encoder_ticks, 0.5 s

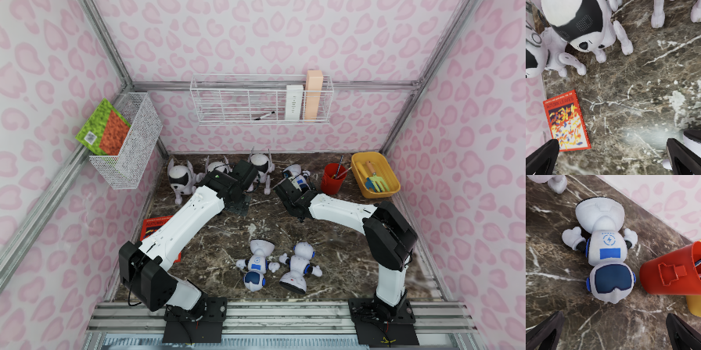R joints 46 111 77 -26 44 11, 396 -70 112, 74 -23 -63, 15 -86 49, 93. L joints -32 84 81 -73 -28 -16, 290 213 220, 43 27 -86, -13 -92 -36, 97. Camera -116 70 884, 62 2 -79, 1 -100 -1
2566,3315,2921,1752,2544,2176,93,1678,3005,2972,1216,1734,1864,97

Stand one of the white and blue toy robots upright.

2584,3399,2902,1845,2664,2359,94,1678,3005,2973,1216,1734,1864,97
